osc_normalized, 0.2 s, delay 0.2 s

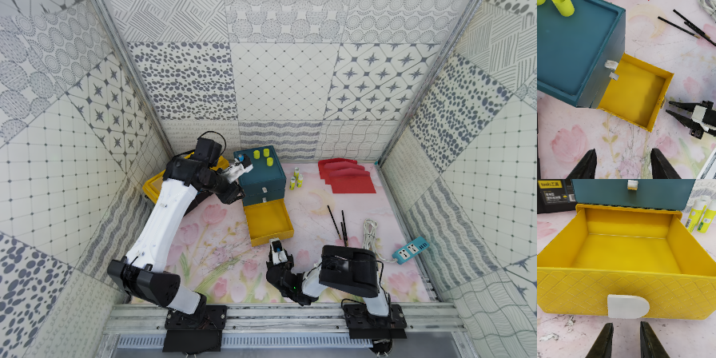R 236 31 43, 93 22 -30, 25 -97 6, 20. L 319 159 314, 34 -45 -82, -79 -61 1, 42. Camera -110 63 901, 63 -1 -77, -1 -100 0

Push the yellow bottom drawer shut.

[0.166, 0.044, -0.001, 0.003, 0.003, 0.003, 0.55, 0.000, 0.000, 0.000, 0.000, 0.000, 0.000, 0.03]
